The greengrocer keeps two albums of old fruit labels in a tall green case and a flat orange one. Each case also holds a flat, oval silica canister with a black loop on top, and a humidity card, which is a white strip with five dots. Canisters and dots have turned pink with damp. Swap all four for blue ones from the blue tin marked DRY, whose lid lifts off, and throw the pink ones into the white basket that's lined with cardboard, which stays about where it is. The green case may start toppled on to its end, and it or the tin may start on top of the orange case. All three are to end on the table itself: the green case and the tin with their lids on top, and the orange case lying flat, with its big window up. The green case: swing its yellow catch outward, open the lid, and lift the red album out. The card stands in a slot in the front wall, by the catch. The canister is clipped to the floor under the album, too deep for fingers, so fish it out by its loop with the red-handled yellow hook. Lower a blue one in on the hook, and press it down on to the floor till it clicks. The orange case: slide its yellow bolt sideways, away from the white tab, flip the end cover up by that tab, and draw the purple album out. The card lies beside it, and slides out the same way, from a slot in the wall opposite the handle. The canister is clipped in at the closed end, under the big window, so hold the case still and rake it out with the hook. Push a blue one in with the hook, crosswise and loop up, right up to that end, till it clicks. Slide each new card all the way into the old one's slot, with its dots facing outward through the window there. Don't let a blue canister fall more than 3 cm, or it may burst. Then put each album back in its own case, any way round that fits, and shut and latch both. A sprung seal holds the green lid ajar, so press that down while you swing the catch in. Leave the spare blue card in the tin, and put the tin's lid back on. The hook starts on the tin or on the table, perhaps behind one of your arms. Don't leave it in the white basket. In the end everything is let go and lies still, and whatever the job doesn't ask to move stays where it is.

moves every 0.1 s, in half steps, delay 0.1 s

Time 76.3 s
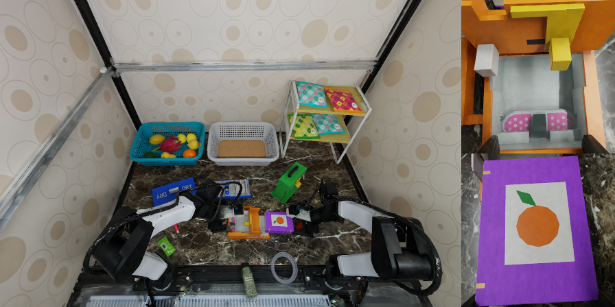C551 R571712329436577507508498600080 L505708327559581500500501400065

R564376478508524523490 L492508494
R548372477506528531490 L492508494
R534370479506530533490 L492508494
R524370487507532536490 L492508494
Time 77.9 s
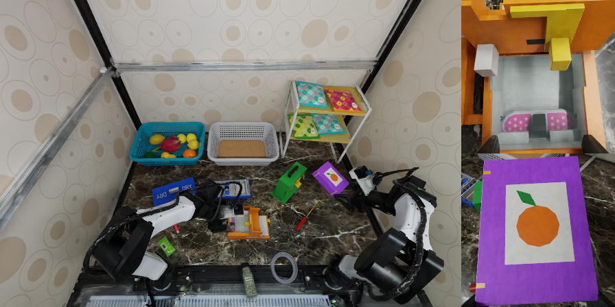C551 R609673347448558563579505561080 L505708327559581500500501400065

R529512557500520507490 L492508494
R525528556498520503490 L492508494
R525546566494520501490 L492508494
R524534550497516501490 L492508494
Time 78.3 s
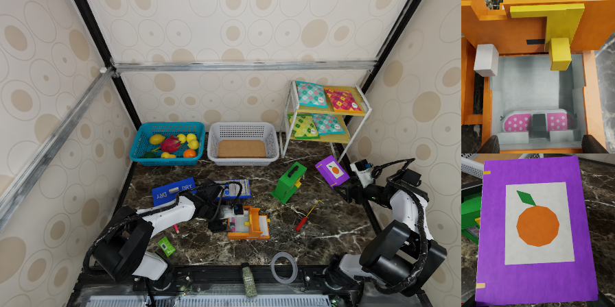C551 R613677356452557567584509553080 L505708327559581500500501400065

R524534553498516496490 L492508494
R519536557500514493490 L492508494
R512550564498512492490 L492508494
R510538548500510493490 L492508494
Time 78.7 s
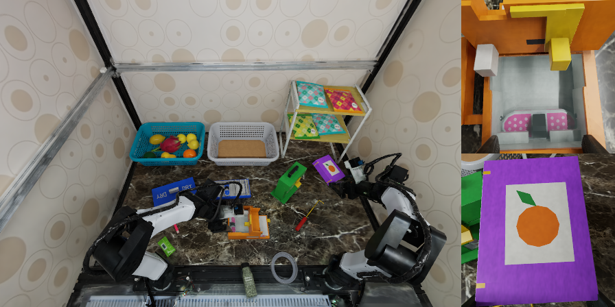C551 R614685364456561566587511547080 L505708327559581500500500400065

R512536550500508490490 L492508494
R507538553500506486490 L492508494
R501550562499504484490 L492508494
R503536548501504488490 L492508494
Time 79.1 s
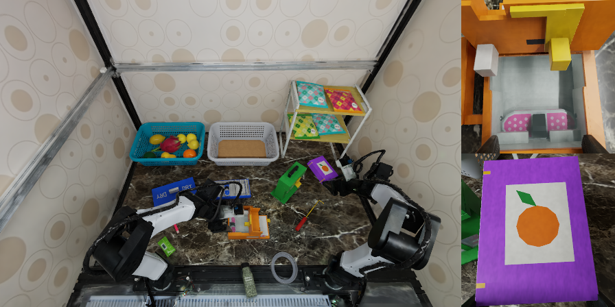C551 R612695371459565564589511545080 L505708327559581500500500400065

R505536545500504486490 L492508494
R503536546501500481490 L492508494
R499544548499498480490 L492508494
R498536545500496483490 L492508494
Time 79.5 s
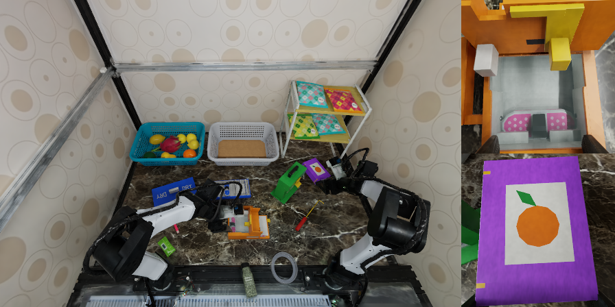C551 R610705376462571559589509545080 L505708327559581500500500400065

R509522540504496483490 L492508494
R517508539507496483490 L492508494
R518504537509496484490 L492508494
R513502534509494484490 L492508494
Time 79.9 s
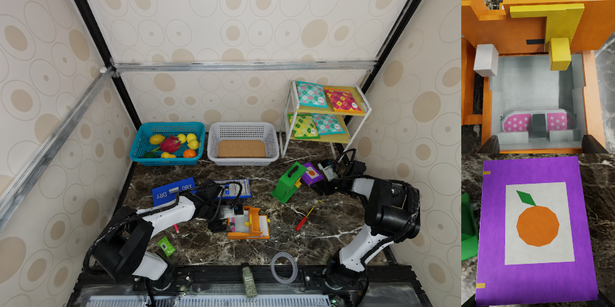C551 R608714378465576554588508546080 L505708327559581500500500400065

R512498528509494487490 L492508494
R512494528511494488490 L492508494
R513494526510494490490 L492508494
R513498524508494491490 L492508494
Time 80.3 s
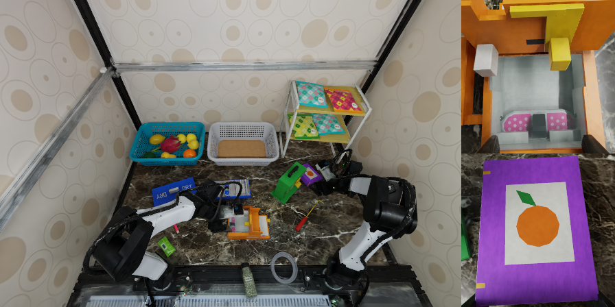C551 R608716380467577554588505548080 L505708327559581500500500400065

R512504518507496493490 L492508494
R511502512506496495490 L492508494
R510502510505498493490 L492508494
R508500506503498495490 L492508494
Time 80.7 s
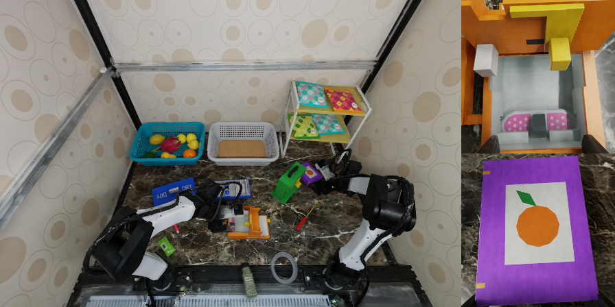C551 R608717381467577555587502549080 L505708327559581500500500400065

R508500506 L492508494
R508500503 L492508494
R508500503 L492508494
R508500503 L492508494
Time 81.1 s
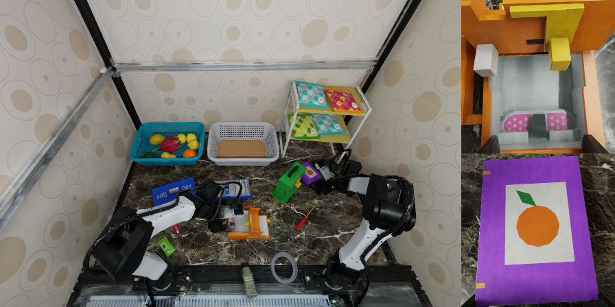C551 R608717382468576556587502549080 L505708327559581500500500400065

R508500503 L492508494
R505498503 L492508494
L492508494
L492508494
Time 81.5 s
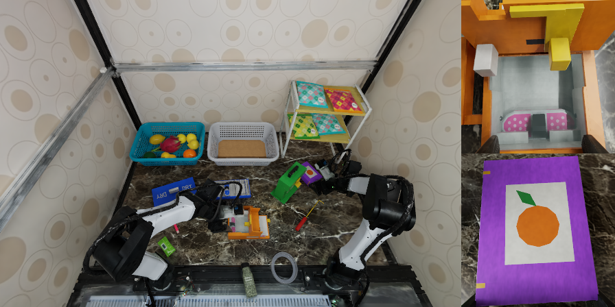C551 R609717382468576556587500550080 L505708327559581500500500400065

L492508494
L492508494
L492508494
L492508494
L492508494
L492508494
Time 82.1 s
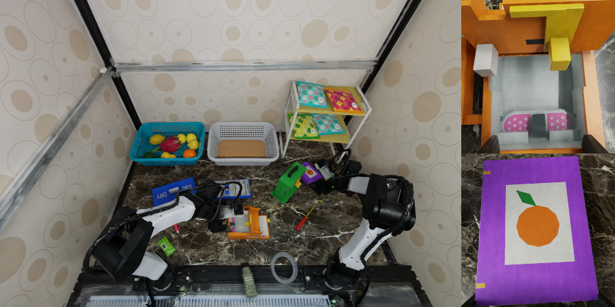C551 R609717382468577556587500550080 L505708327559581500500500400065

L492508494
R500498500500500500515 L492508494
R498498499500500500515 L492508494
R498498499500500500514 L492508494
L492508494
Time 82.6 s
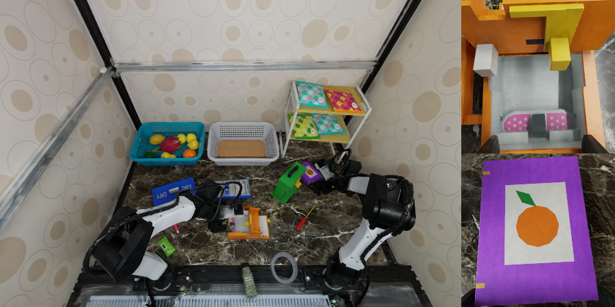C551 R609717382468577556587499550093 L505708326559581500500500400065

L492508494
L492508494
R503490492 L492508494
R507480486 L492508494
R509472480 L491508496
R513460477 L492508494
R504442456504490501500 L492508494
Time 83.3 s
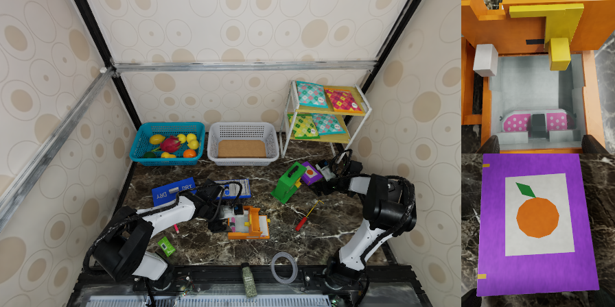C551 R610717381469578555587501549093 L505708326559581500500500400065

R492430434503480502500 L491508496
R464444419502470504487 L491508496
R438468411501464506487 L492508494
R417494406496462509492 L492508494
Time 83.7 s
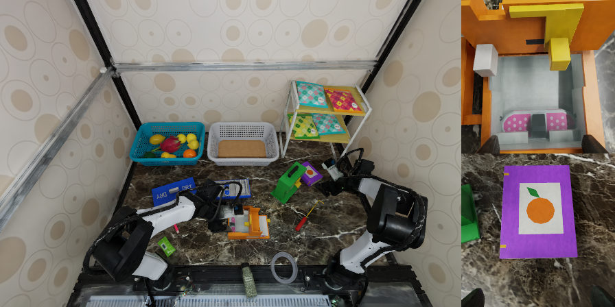C551 R611706374467576556584496554085 L505708326559581500500500400065

R430504425496470509500 L491508496
R427498433499468509484 L491508496
R425494433502466508484 L492508494
R415492422502462508492 L492508494
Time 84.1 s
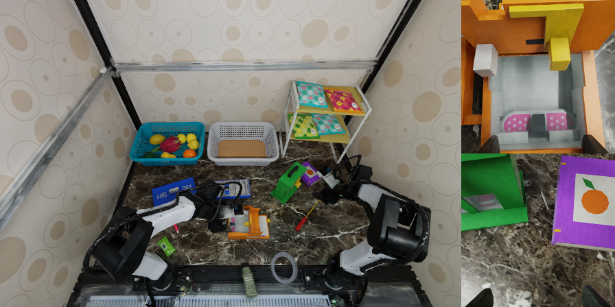C551 R603706364459577549576498565070 L505708326559581500500500400065

R431494435500470510500 L491508496
R432496433499470509485 L491508496
R430498429499468509485 L492508494
R416498418499462509492 L492508494
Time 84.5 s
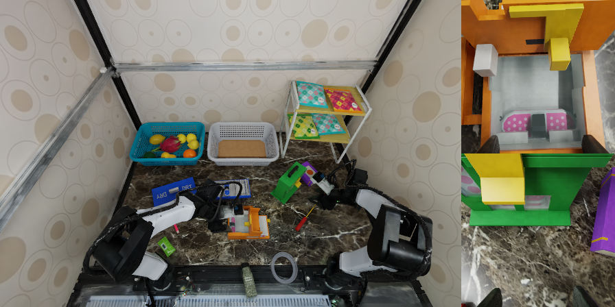C551 R594705356452576544566498576055 L505708326559581500500500400065

R435496433499470509500 L491508496
R435496433498470510486 L491508496
R434498427498468510486 L492508494
R421498414496464512492 L491508496
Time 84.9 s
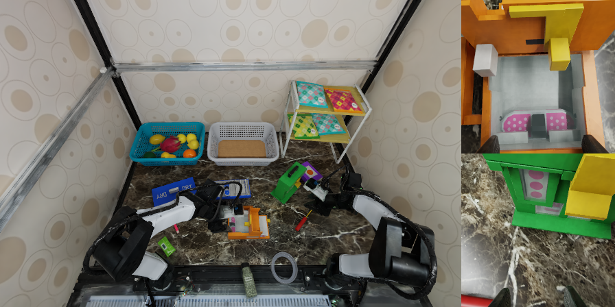C551 R585704349446575537553497584042 L505708326559581500500500400065

R437498430496472512500 L491508496
R441496430495472511486 L491508496
R437498425495470511486 L492508494
R425496412495466511492 L491508496
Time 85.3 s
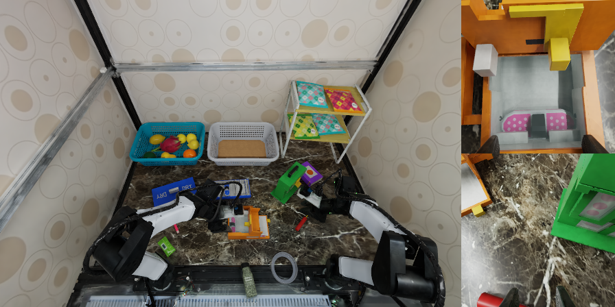C551 R577702341440574529541497591028 L505708326559581500500500400065

R440498425493472510500 L491508496
R444498427493474510500 L491508496
R440500425492474509500 L491508496
R433500415492472509500 L491508496
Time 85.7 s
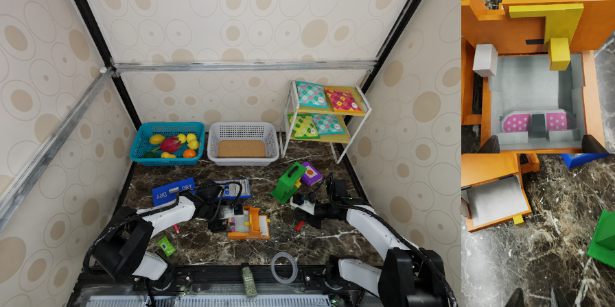C551 R568701332435573520526496597024 L505708326559581500500500400065

R446500426492478509500 L491508496
R456508440490484508500 L491508496
R462514449487488505500 L491508496
R464516453488488506500 L491508496
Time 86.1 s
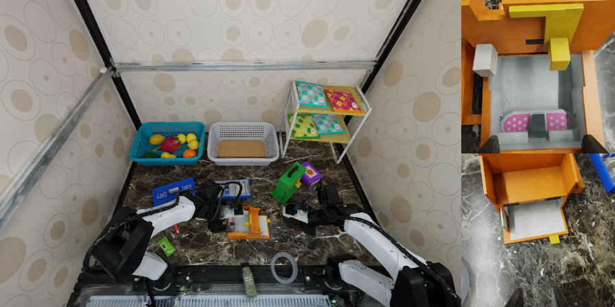C551 R559700323432572511511495599024 L505708326559581500500500400065

R469512464492490504500 L491508496
R477510474495494504500 L491508496
R482508477495494504500 L491508496
R485510480496496502500 L491508496
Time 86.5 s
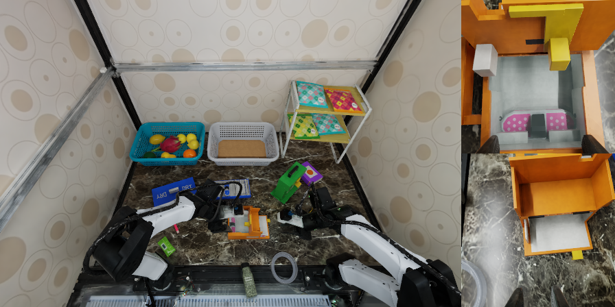C551 R554701318430572504504498600024 L505708326559581500500500400065

R486512481496496502500 L491508496
R486514478 L491508496
R486514481496496502500 L492508497
R491512484 L491508496
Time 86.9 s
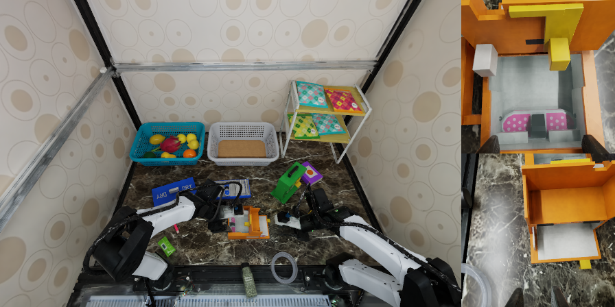C551 R551701316430571502501499600024 L505708326559581500500500400065

R497510491 L491508496
R501510491 L491508496
R502512490 L491508496
R502512490 L492508497
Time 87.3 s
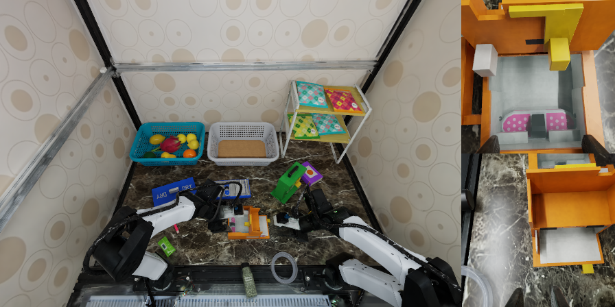C551 R550701316429571501500498600024 L505708326559581500500500400065

R502512490 L491508496
R501508491 L492508497
R499502494 L492508497
L491508496
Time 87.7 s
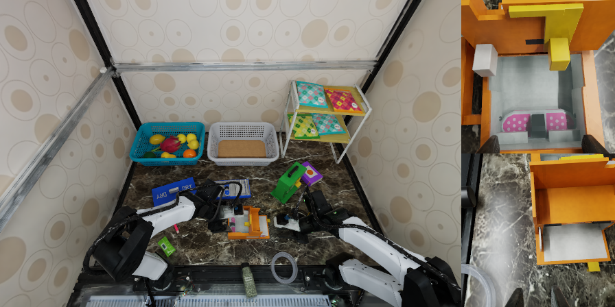C551 R551702315430571500500500600024 L505708326559581500500500400065

L491508496
L492508497
L492508497
L492508497
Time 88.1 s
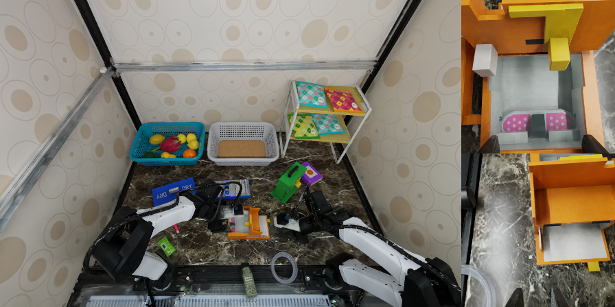C551 R551702315429571501501500600024 L505708326559581500500500400065

R479520502502496501500 L491508496
R462534505502492501500 L492508497
R460540509500494500500 L492508497
R465536519 L491508496
R469526524507502500500 L492508497
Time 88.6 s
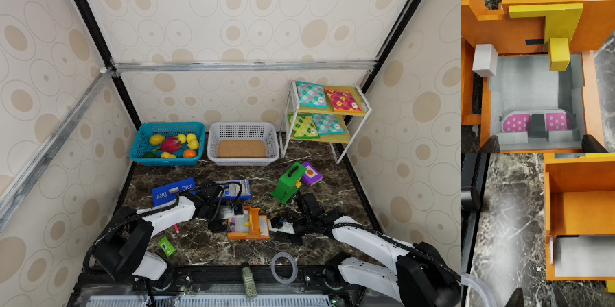C551 R546708313429571494495503600024 L505708326559581500500500400065

R476516525509504501500 L492508497
R480516522507504500500 L492508497
R485516519506506499500 L492508497
R484518516506504499500 L492508497
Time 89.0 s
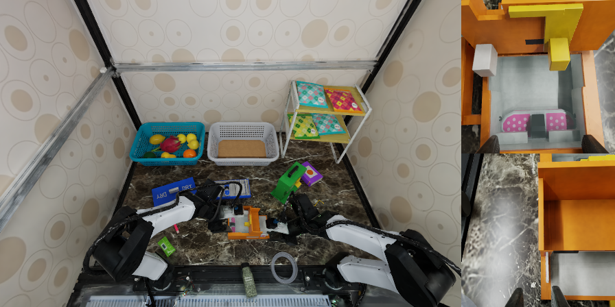C551 R542710314429570495494501600024 L505708326559581500500500400065

R487518515504504498500 L492508497
R490514515504504498500 L491508496
R490514515505504496500 L492508497
R489514512505504496500 L492508497
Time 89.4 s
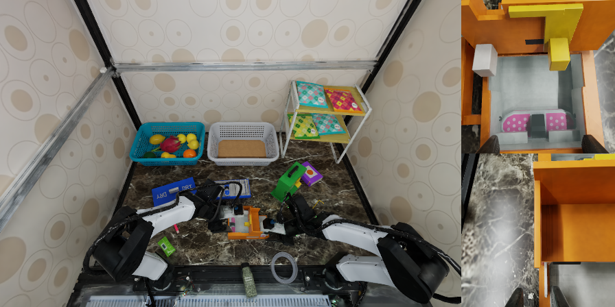C551 R540712314428570495494501600024 L505708326559581500500500400065

R489516512504504498500 L492508497
R496514512504506498500 L492508497
R498510513504506498500 L492508497
R501504513504504498500 L492508497
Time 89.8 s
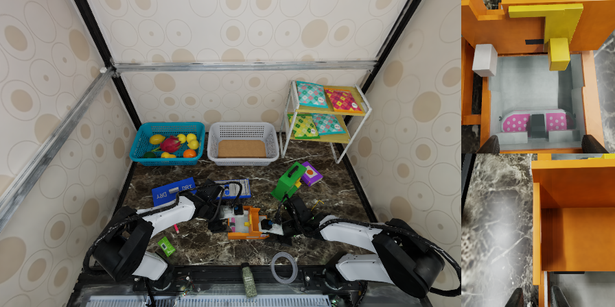C551 R538714314428570495495501600024 L505708326559581500500500400065

R499504512504504498500 L492508497
R502504511 L492508497
R502504511 L492508497
R502504508502502497476 L491508496
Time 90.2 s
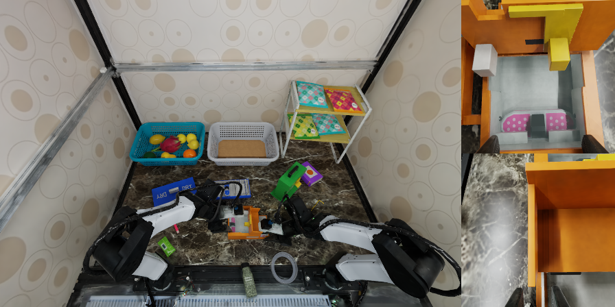C551 R538714315428569497496500600024 L505708326559581500499500400065

R501504506502502497476 L492508497
R501502506501500498492 L492508497
L492508497
L492508497
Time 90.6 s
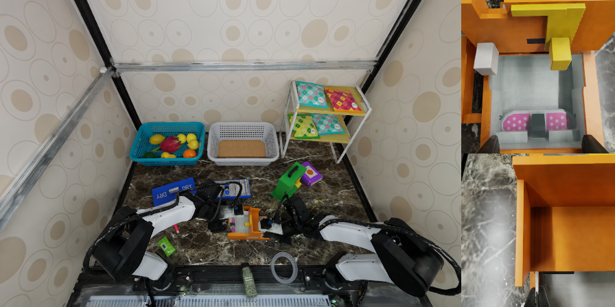C551 R538715316429570498496499600001 L505708326559581500499500400065

L492508497
L492508497
L492508497
L492508497
L492508497
L492508497
L492508497
L492508497
L492508497
R526502501 L492508497
R552502502 L492508497
R575502501 L492508497
R587502497 L492508497
R588500493502496497500 L491508496
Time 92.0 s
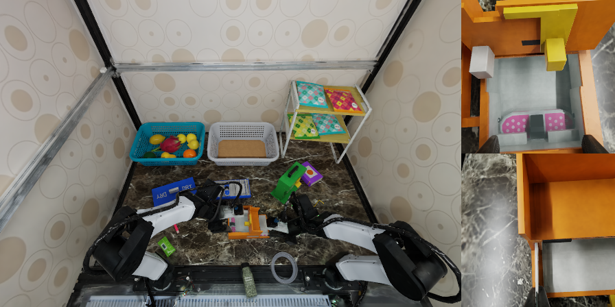C551 R545715317428570498498500600001 L505708326559580500499500400065

R587498487502494497500 L491508496
R576476489501494498500 L492508494
R566452492500494500500 L491508496
R534418514499496504500 L492508494
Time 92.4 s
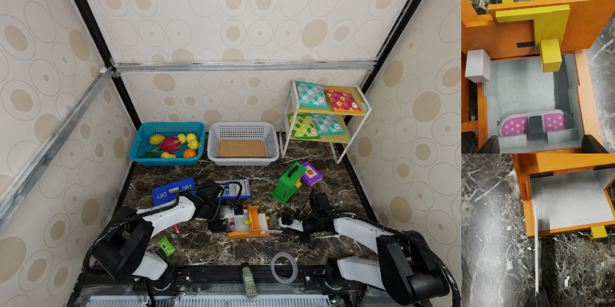C551 R559714320430571503503499600001 L505708326559580500499500400065

R506392533498498510500 L491506496
R482384551495500511500 L491506496
R472386558491504513500 L491506496
R467396562486508513500 L492508494
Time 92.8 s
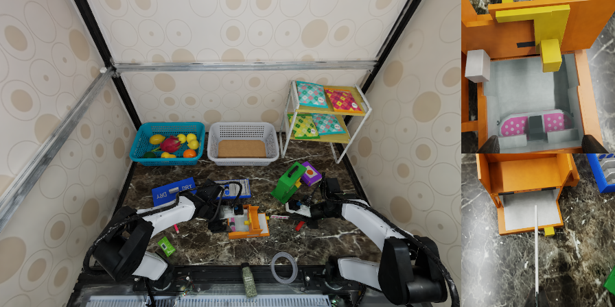C551 R563699331430571509505492600001 L505708326559580500499500400065

R463402567484512513500 L491508496
R460404575484514513500 L491506496
R459408581485514511500 L492506494
R463422574485514511500 L492506494
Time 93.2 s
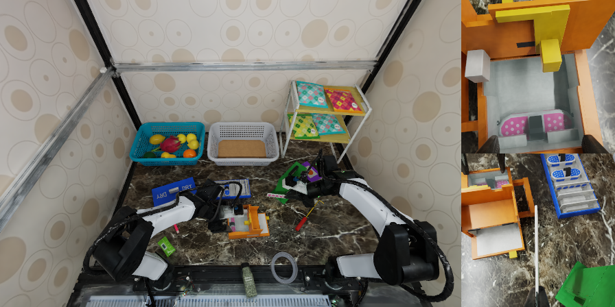C551 R558684347429569512510493599001 L505708326559580500499500400065

R466436564486512510500 L491506496
R471446556485512507500 L491508496
R478462531487508505500 L492508494
R479464537491508503500 L492506494
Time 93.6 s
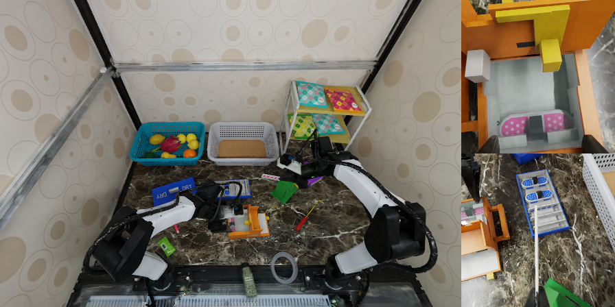C551 R553674360427567515516495599001 L505708326559580500499500400065

R478466543491510503500 L491508496
R471460563493510503500 L491506496
R479470544493508503500 L491506496
R480474547493510503500 L491508496
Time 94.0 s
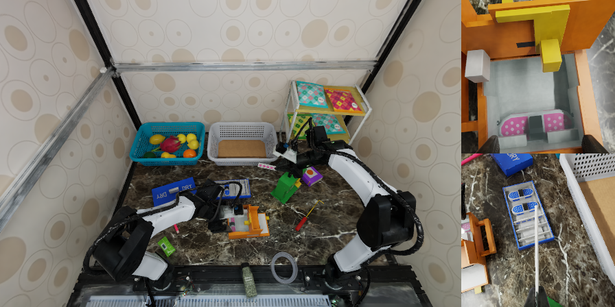C551 R549670370427567517520497598001 L505708326559580500499500400065

R476478552493510500500 L491508496
R468472570494512501500 L491506496
R476480549494510501500 L491506496
R478490546494512501500 L492506494
